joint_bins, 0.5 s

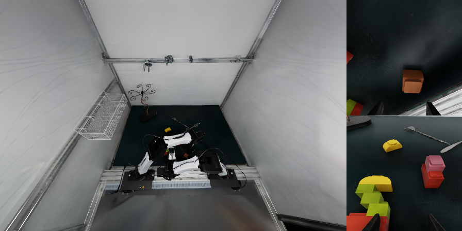R joints 90 122 77 -47 65 92, 149 67 69, 91 0 -42, 0 -100 0, 55. L joints -66 122 101 -73 2 -21, 157 -51 69, -7 6 -100, -69 -72 1, 53. Camera -133 65 886, 64 -1 -77, -2 -100 0

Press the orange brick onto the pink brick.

128 128 128 128 128 128 153 123 134 136 125 129 131 147
